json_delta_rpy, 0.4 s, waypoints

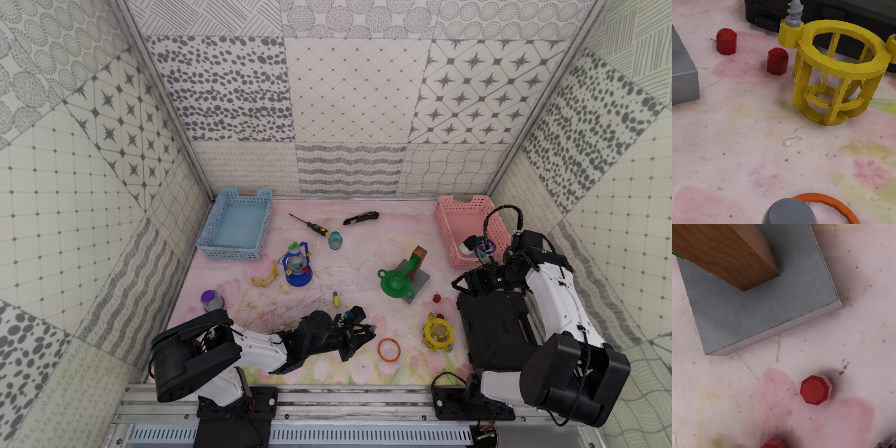R 274 -304 161, 32 45 -83, 47 -84 -27, 60. L 150 -35 101, 27 -91 -33, -94 -32 13, 23. Camera -112 59 886, 63 0 -77, 1 -100 1

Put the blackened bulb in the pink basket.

{"right": {"position": {"x": -56.5, "y": 61.3, "z": 11.5}, "rotation": {"roll": 7.6, "pitch": -7.2, "yaw": 13.4}, "grip": 0.57}, "left": {"position": {"x": -19.2, "y": 8.7, "z": 7.2}, "rotation": {"roll": -0.3, "pitch": 3.7, "yaw": -16.1}, "grip": 0.19}}
